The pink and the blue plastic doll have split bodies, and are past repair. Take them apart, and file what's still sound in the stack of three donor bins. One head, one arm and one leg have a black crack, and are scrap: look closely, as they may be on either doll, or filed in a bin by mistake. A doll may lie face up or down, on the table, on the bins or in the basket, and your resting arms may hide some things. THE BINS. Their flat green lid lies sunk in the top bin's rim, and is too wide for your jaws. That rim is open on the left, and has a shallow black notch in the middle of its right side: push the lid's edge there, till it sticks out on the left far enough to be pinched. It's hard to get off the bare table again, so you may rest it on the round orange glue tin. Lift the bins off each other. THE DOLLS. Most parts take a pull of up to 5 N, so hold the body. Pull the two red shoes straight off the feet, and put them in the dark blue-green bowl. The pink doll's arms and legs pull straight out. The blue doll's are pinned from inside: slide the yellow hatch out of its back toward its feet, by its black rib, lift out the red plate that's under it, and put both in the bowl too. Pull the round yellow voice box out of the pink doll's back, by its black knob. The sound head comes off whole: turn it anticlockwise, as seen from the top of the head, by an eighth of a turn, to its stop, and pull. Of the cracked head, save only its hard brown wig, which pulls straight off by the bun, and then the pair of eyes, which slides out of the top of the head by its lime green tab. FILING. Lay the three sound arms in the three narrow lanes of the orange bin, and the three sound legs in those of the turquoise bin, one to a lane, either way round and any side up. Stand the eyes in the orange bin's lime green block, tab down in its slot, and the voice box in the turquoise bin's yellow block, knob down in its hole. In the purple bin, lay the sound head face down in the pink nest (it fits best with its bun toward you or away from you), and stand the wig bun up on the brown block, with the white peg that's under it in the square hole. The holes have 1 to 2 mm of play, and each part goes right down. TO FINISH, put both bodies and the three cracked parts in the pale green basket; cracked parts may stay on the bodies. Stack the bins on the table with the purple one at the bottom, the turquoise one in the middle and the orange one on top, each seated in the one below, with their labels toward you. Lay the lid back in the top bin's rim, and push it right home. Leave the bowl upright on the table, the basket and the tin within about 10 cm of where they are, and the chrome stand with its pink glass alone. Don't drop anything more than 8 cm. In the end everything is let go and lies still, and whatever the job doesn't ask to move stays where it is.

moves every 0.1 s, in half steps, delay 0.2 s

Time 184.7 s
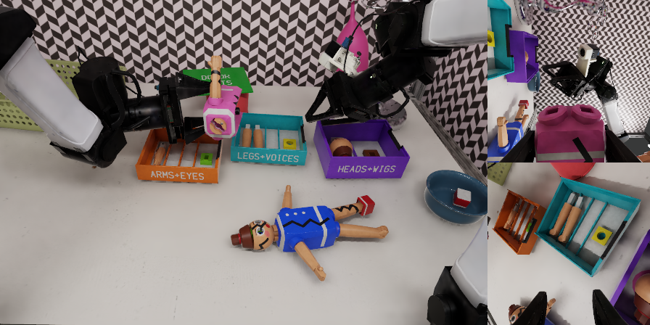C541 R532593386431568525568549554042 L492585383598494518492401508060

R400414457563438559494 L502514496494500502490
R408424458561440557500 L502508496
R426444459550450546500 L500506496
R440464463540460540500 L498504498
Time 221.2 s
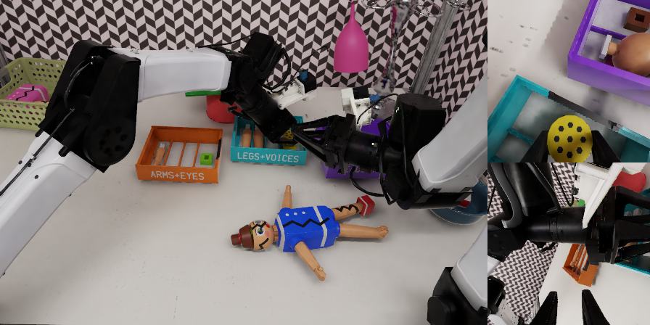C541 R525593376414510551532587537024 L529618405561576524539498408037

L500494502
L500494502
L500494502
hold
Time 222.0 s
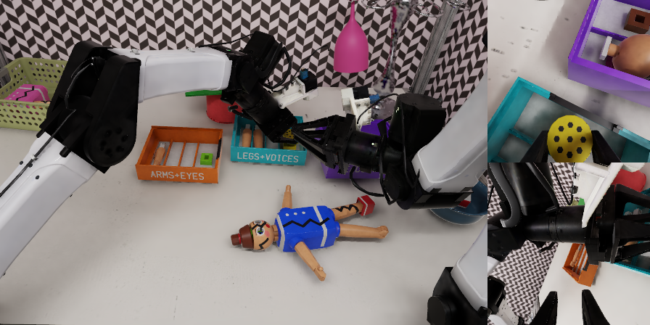C541 R525593376414510551532587537024 L529617405560576524539498408037

L502502502
L504502504504500496490
L502508502
L500512498
hold
L494502496
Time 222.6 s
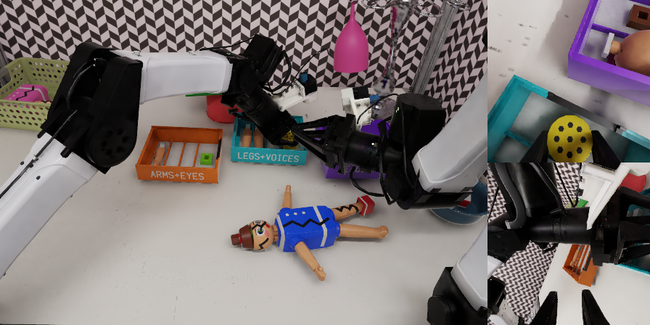C541 R525593376414510551532587537024 L530618406562575526539499408037

L494502494
L494502494
L494502494498500502514
L492502494498500502508
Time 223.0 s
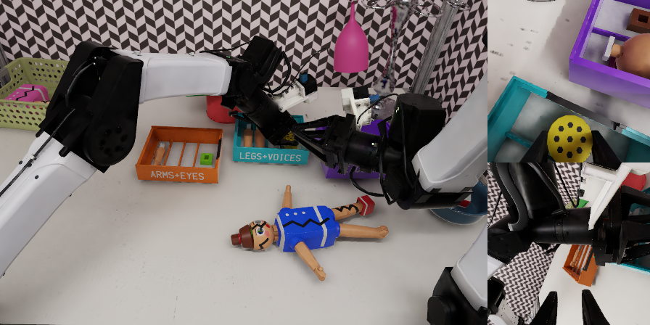C541 R525593376414510551532587537024 L530618406562574526539500408037

L492502494498500502507
L496496496
L496496496
L494496496
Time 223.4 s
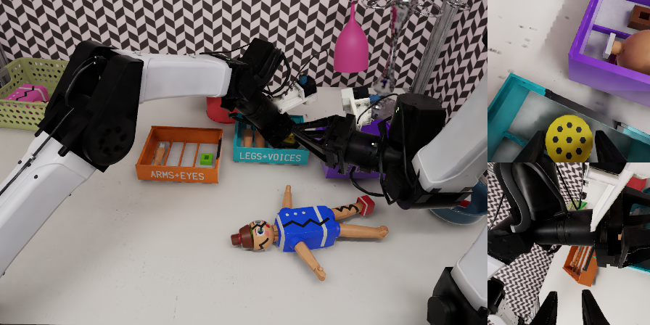C541 R525593376414510551532587537024 L530619406562574526539500408045

L494496496
L494496496
L496496496
L496496498
L498496498
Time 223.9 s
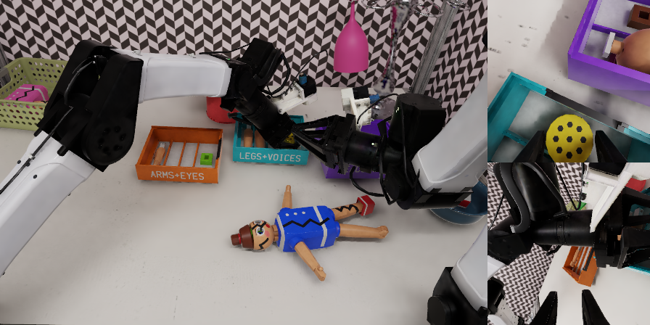C541 R525593376414510551532587537024 L530619405562574526539499408045

L500496500
L500496502
L500494502
L500494502
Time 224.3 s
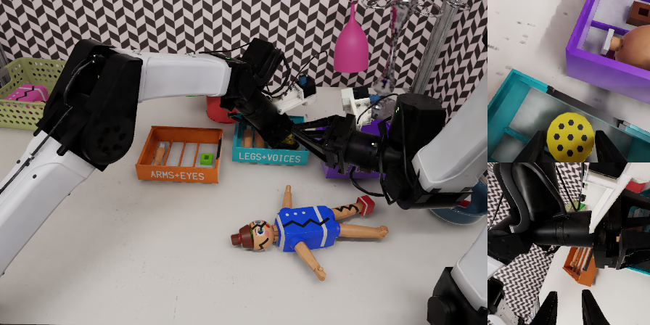C541 R525593376414510551532587537024 L529619405561575525539499408045

L502494502
L502494502
L502494502
L502494504
L502494502
L502494502
L502496502
L502496502
L502496502
L502496502
L502496502
L502496502
L502496502
L502496502
L502496502
L502496502
L502496502
R506502498498500500500 L500492502
R512504497496498500500 L500490500500500500500
R534498502494502502500 L498480498
R552492504494504502500 L496472496498498502500
R580476512496508502500 L496458496
R597460516500512500500 L498444500498500502500
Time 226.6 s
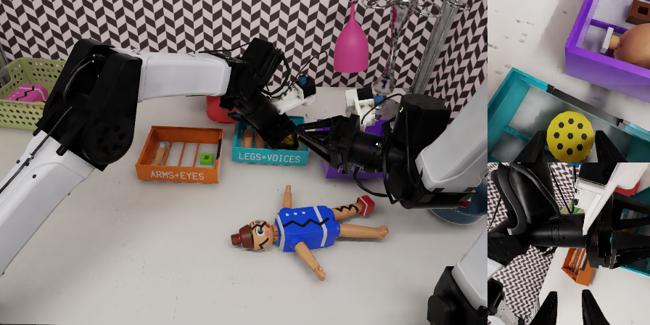C541 R529594377416511553533588533024 L529619404560576524539498408045

R623444532510522498500 L506430506502498498500
R638438540516530495500 L509424512506498494500
R599474530512528497500 L506456496
R553506518506524496500 L501480478
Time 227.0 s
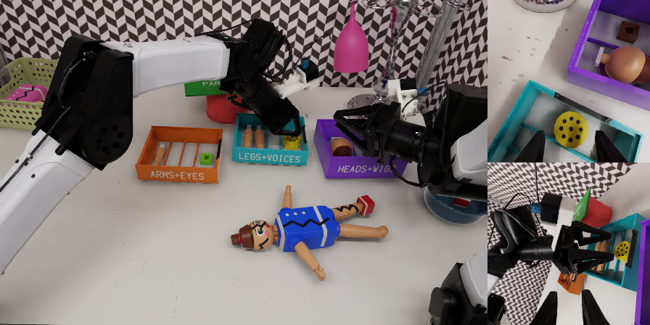C541 R550587384426509566538588530024 L530607406562573527539501408045

R490532500500512498500 L502480456496498504507
R458550492496506502500 L503470438498498502507
R453544488496500502500 L506456408498500502514
R466528492 L511444392502500500510
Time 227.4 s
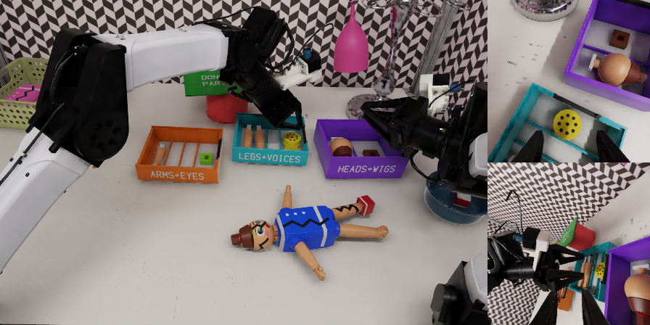C541 R554590386432509573541587527024 L528605400559577525539499408051

R488506497 L510448376502502502515
R496500498 L508460366502504504510
L504484362500508508515
R496504494 L498506360497510512511
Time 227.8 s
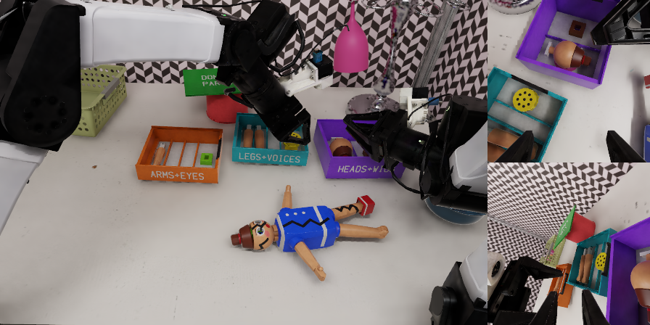C541 R550593386431509572541587527024 L528597378558579521534500406070

R496506494 L494530368495512516515
R496508492 L492544375495514518510
R496506494 L490548401495512518505
R498504496 L490550421495510516500
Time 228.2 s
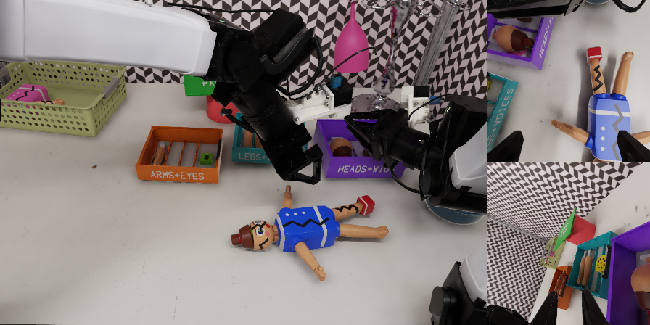C541 R550593385432509573541587527024 L527598353553584514524501403090

L490540452495504512500
L491532470496502510500
L497518488
L498512494
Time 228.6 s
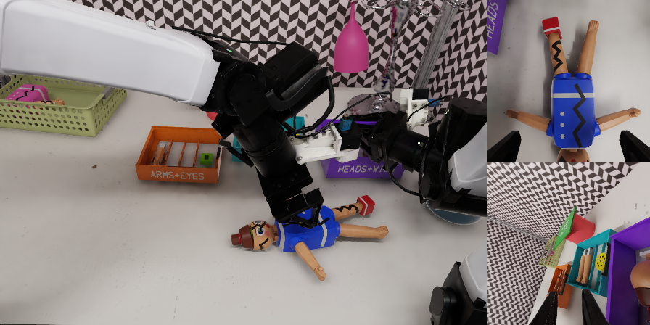C541 R550593385432509573541587527024 L526603342548587509518500402090

L496512496
L496512496
L496512496
L496512496
L496512496
L498510496
L498508496
L498508498
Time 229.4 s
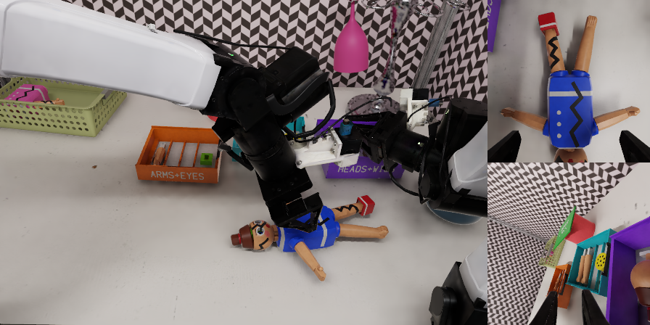C541 R550593385432509573541587527024 L526604342547588509518500402090

L500506500
L500506500
L500504500
L500504500
hold
L500504500
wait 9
L514508505502500498500
L528512507
L536528508
L544536510
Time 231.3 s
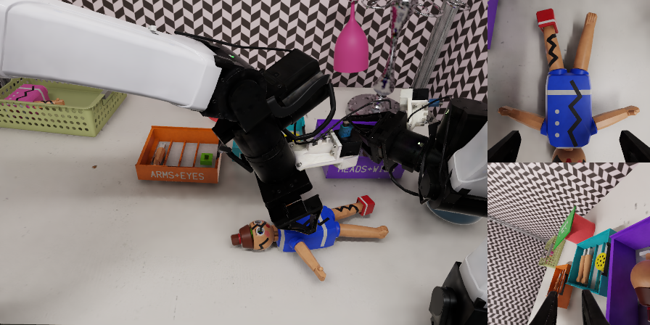C541 R550593385432509573541587527024 L526606341546589508519499402090

L545532514504498492500
L547526518504498490500
L547522518504498490500
L545520518504500490500
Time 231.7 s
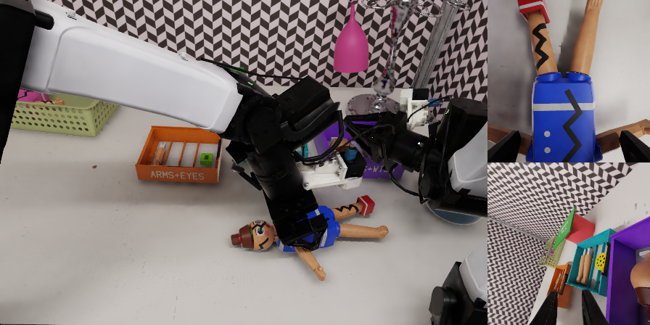C541 R550593385432509573541587527024 L529615341543590507519499402090

L537516514504500492500
L530512509504500494500
L520506507
L514502507
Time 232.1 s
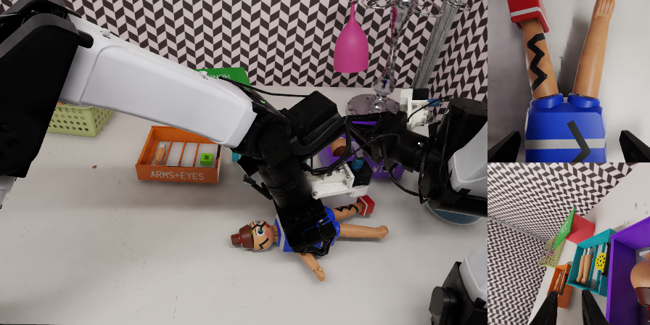C541 R550593385432509573541587527024 L533619342546589508519499402090

L512500507
L510498506
L510498506
L508498504
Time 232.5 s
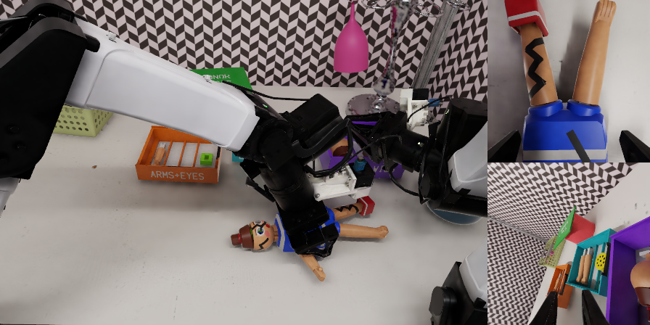C541 R550593385432509573541587527024 L534619343546588508519499402090

L506496504
L506496502
L506494502
L504494502
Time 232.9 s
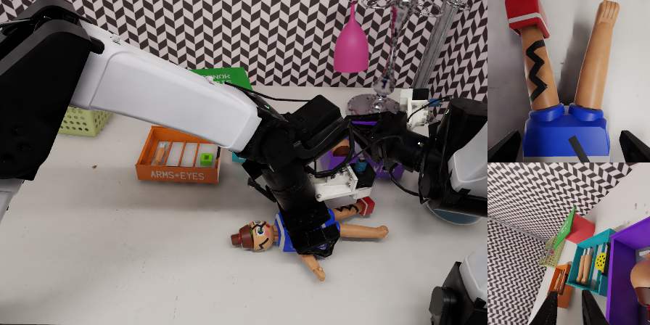C541 R550593385432509573541587527024 L534620343546588509519500402090

L504494500
L502496500
L502496500
L502496500
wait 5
L500498500500500498460
L500498500500500498460
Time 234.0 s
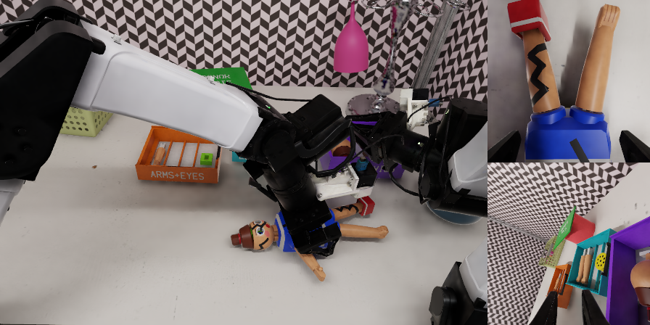C541 R550593385432509573541587527024 L535620343546588509519500402090

L500498500500500500460
L500498498498500500460
L498500498498500500460
L500498498498500500460
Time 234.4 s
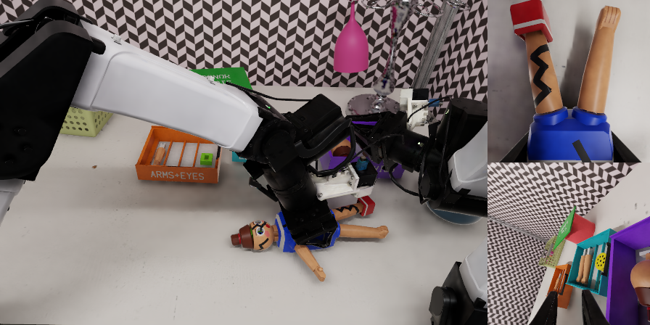C541 R550593385432509573541587527024 L535619343546588509519501402060

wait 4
L494494496498500502490
L490488494496500504490
R498502500496500500500 L490470494
R498504500 L492452496
R494498496500494496500 L496434498
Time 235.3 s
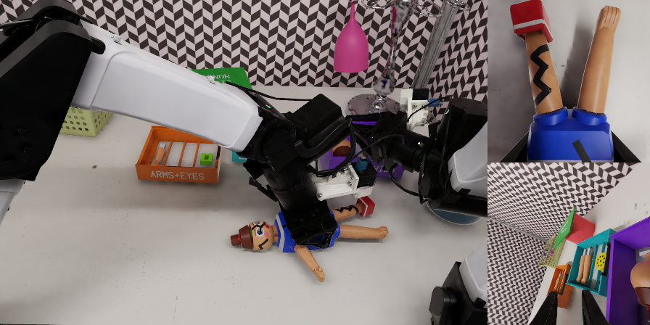C541 R550594385432509573541587527024 L534619343545589508519499402060

R490486492506490492500 L504416504
R481478479519482485500 L512406509509502488490
R473468467529472477500 L516400511511506484490
R462474450537460470500 L490416508513514485490
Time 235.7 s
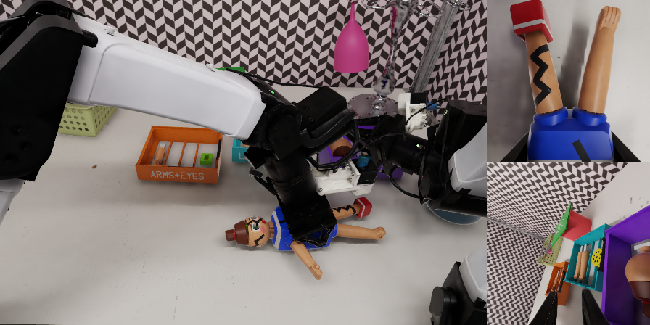C541 R549595384431512571542587526024 L533615342541591506518498402060

R457486438540454466500 L468424507513520485490
R453500430542450464509 L432436505515528487490
R451508426542448464509 L405450510517532489490
R451510426540450466510 L381464515517534489490
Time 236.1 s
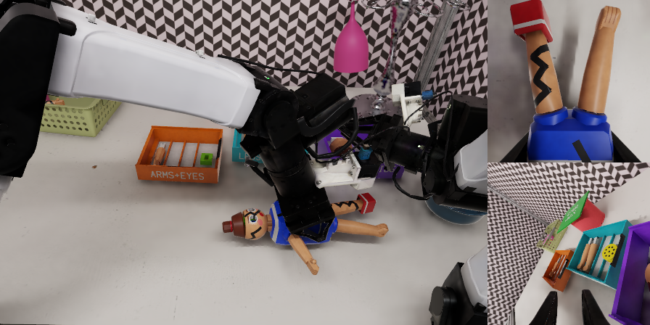C541 R545593378421512560548574547028 L529611340542591502510498401060

R453510428537450470506 L369472514519538489490
R459506434537454472508 L373472512519538487490
R463502440537456474506 L383472511519536487490
R464498444537458474508 L411472510517532487490
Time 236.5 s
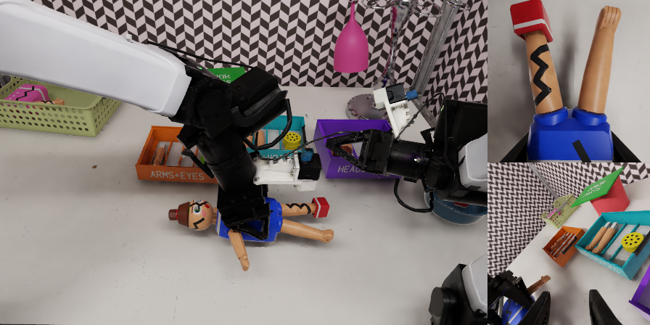C541 R538596368412518545546556568040 L505612341540592498497499400060

R464496444537458476506 L428476507515528487490
R465500442535456476508 L454478502511522488490
R465502440535456474506 L468480499508516490490
R465502438537454472508 L488478497506512490490
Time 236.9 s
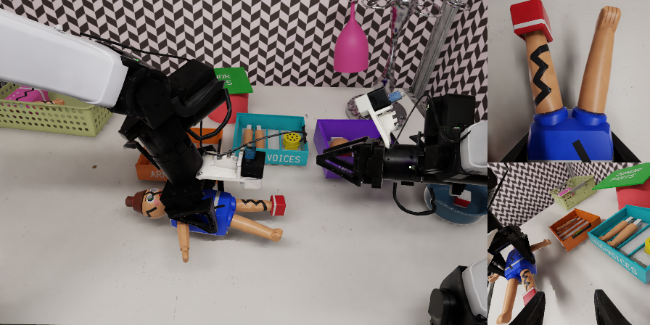C541 R534597362409525532539537584050 L490612343542591498487503401060

R465506436539454470506 L496478496504508490490
R463508436541454468505 L498478496504506492490
R463508436542454466500 L498478496504504492490
R467504442537458472500 L496480496504502492490
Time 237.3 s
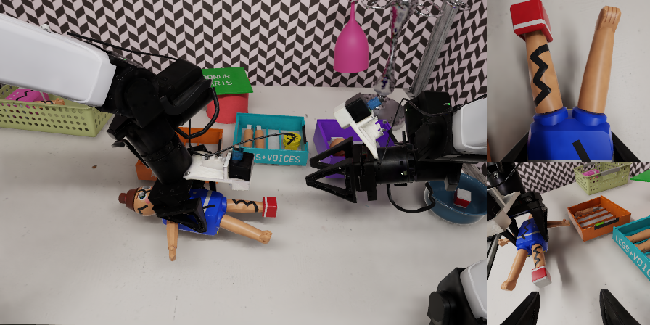C541 R528600353408535515522516596059 L489612343543590497483505401060

R470498453533462475500 L496480498502502492490
R479494467523474483500 L498482500502502494490
R487492477517482489500 L502488502
R495488488510490494500 L502494500
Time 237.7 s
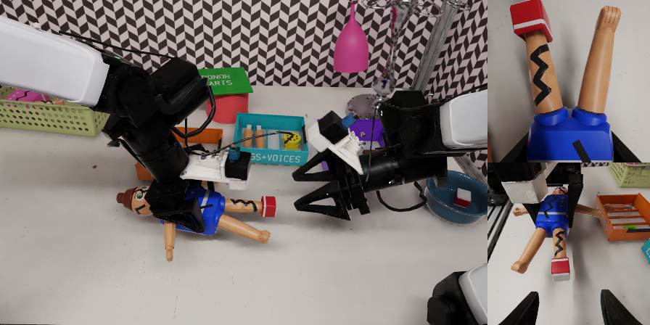C541 R522602345411546503502497600060 L488610343545589498483506402060

R496486494506494498500 L502496500
R496482496 L502496500
R496482498
R496480498
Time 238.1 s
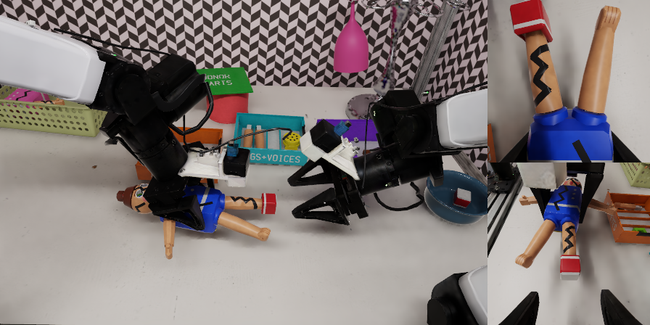C541 R522603344413549502499494600060 L489609342545589497482506402060

R496480498 L502496502
R496482498 L502496502
R498488498 L504496502
R498494496 L504496502
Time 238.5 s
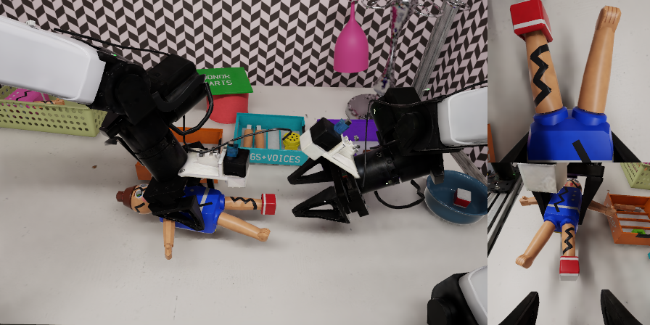C541 R521601345413549502498492600060 L488609342545589497482506402060

R498496498 L504496504
R498496498 L502496504
R498496500 L502498504
R498496500
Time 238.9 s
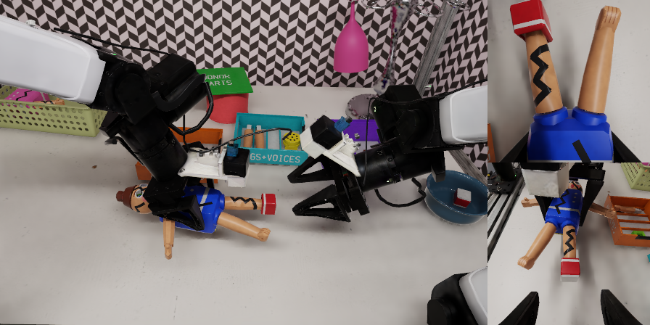C541 R521601344413549502498493600060 L489609343545589497482506402060

R498496500
hold
hold
hold
hold
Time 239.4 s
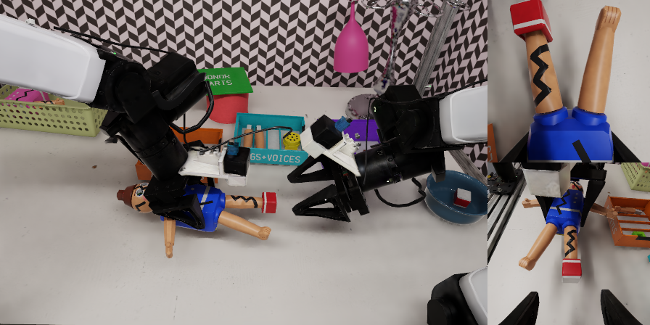C541 R521601344413549502498493600060 L489609343545589497482506402060

hold
R498506510502500502500
R497512520502500504500
R485522519
R475530515
R468528507
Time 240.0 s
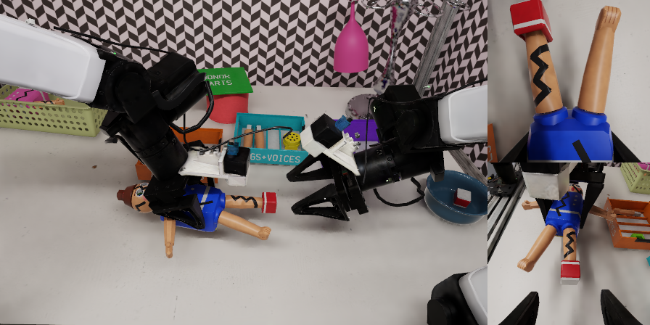C541 R521601345412547501498493600060 L489609343545589497482506402060

R468534501
R474540497492504500500
R476542499490506498500
R484540499492506496500
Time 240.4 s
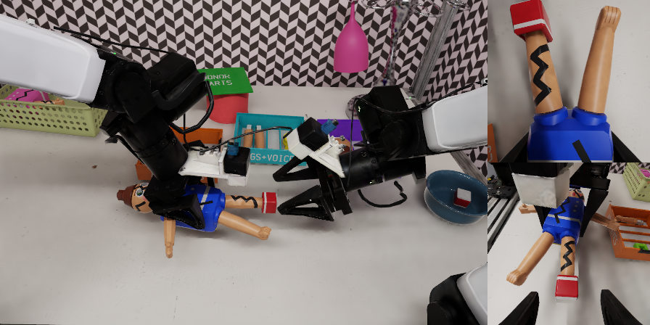C541 R514602345410544499494490599060 L489609343545589497482506402060

R488536497492506494500
R498532502494508492500
R504530502494508492500
R508532500494508492500
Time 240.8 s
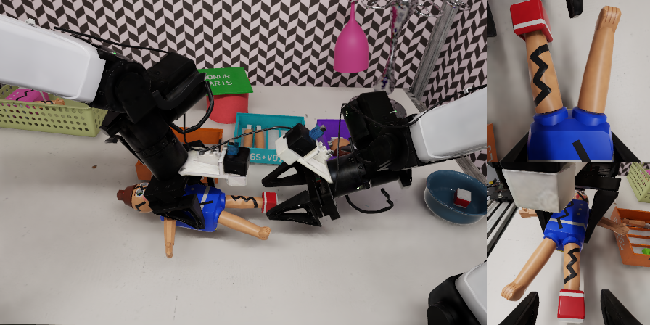C541 R511604344410543498493491599060 L489609343545589497482506402060

R508532500494506492500
R508532498494506492500
R508532498494506492500
R508526498494506492500
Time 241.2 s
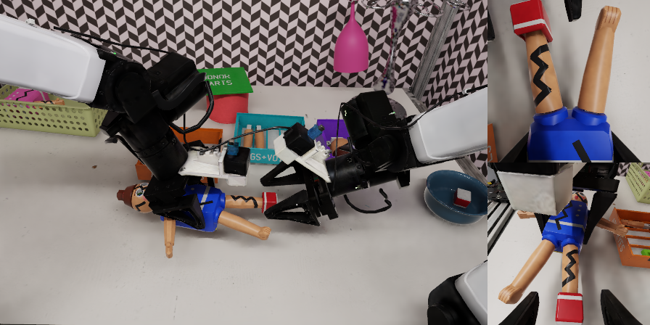C541 R511604345410543498494492599060 L489609343545589497482506402060

R506516502496504494500
R502506504
hold
hold
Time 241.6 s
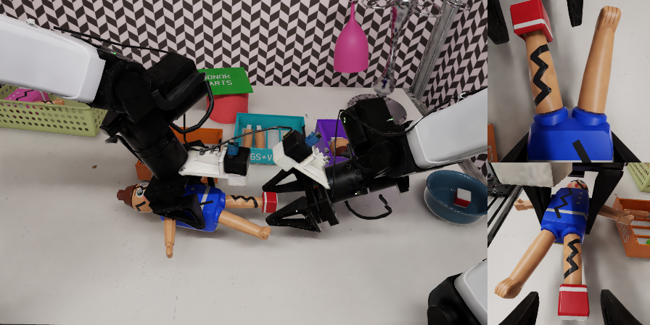C541 R512608344411546499496494600060 L489609343545589498482506402060

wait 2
R500498502
R498498506
R498498504
R498496504
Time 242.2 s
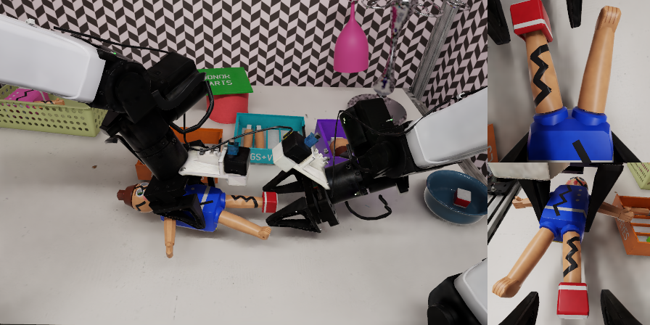C541 R512608344412547499496495600060 L489609343545589498482506402060

R498492506502500502460
R498492506502500502460
R498492506504500502460
R498494504502500502477
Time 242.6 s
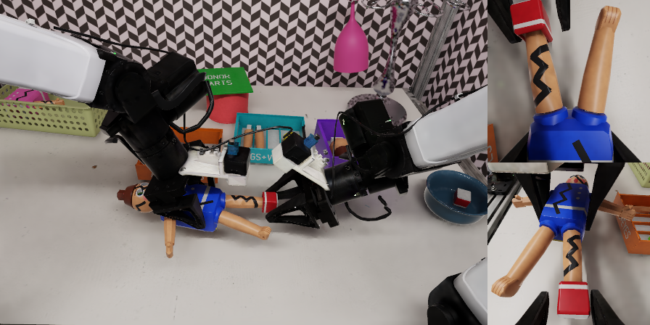C541 R512609344412547499496496600023 L489609343545589498482506402060

R498494504502500502479
R498494504502500502479
R498494504502500502479
R500496502
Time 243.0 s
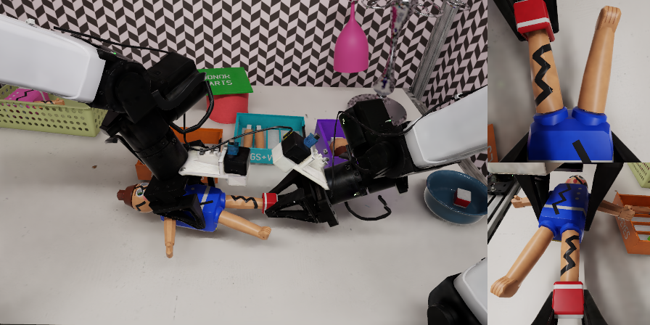C541 R512608345412547499497495600022 L489609343545589498482506402060

R500496502
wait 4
R500500500 L496502498
R502502498500500498490 L490506496500498504490
R502504500 L484508493498498508490
R504506500500502496490 L478512493498498510490
R508510500498502494490 L472514491495496514490
R508512498498504492490 L466518488493496516490
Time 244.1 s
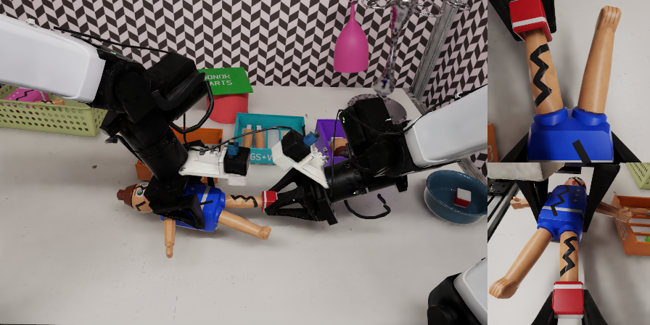C541 R512608345412547500497495600022 L489609343545589498483506402060

R510514498496504492490 L463520486493496518490
R512518499496506490490 L459520486493494520490
R512518499496506490490 L459522486493494520490
R512518499496506490490 L461520486493494518490
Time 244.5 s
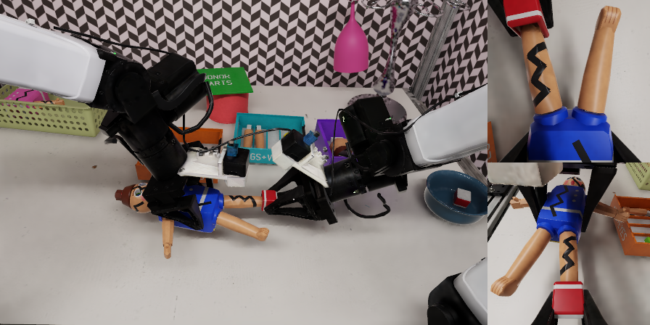C541 R512608345412547500497495600022 L487610342543590498483506402060

R512516499496504492490 L463518486493496516490
R510514496496504494490 L467518486493496516490
R510512496496504494490 L467518486493496514490
R510512498496502494490 L469518487493496514490
